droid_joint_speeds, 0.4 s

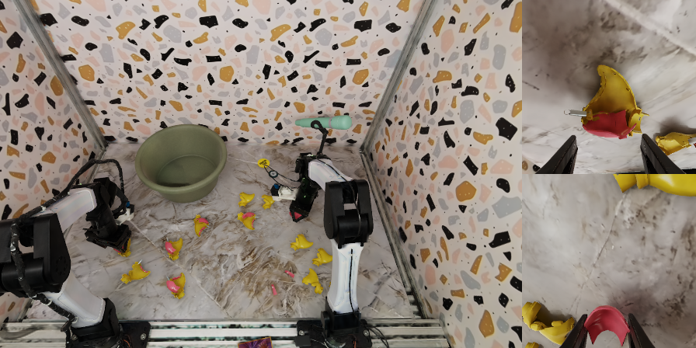R joints 7 122 92 -67 -9 -60, 366 -238 34, -13 14 -98, 90 -39 -18, 36. L joints 9 95 60 -62 -6 23, 241 358 48, -13 7 -99, -25 -97 -4, 58. Camera -161 -72 876, 65 -4 -76, -2 -100 3

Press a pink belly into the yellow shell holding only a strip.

[0.39, 0.09, -0.07, -0.12, -1.02, 0.72, 1.00, -0.68, -0.50, -0.19, 0.21, 0.05, -0.21, 0.37]
